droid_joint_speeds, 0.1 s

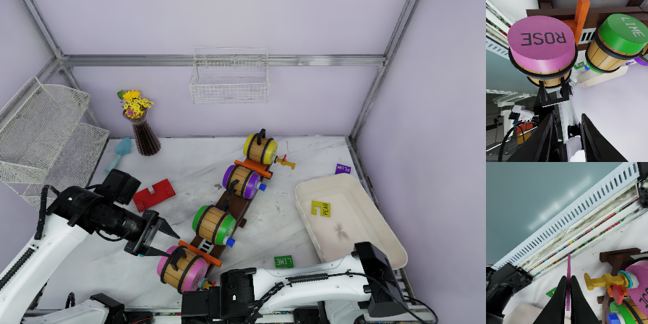R joints 93 87 73 -70 2 -51, -11 -22 139, 1 10 -99, 59 80 9, 4. L joints -23 66 71 -81 43 -93, 136 120 250, -11 -70 -70, 91 -36 21, 41. Camera -126 -55 884, 64 -1 -77, -2 -100 0

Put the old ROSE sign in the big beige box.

[0.05, -0.40, -0.28, -0.06, 0.20, 0.30, 1.00, -0.06, 0.24, 0.38, -0.05, -0.17, 0.25, 0.58]
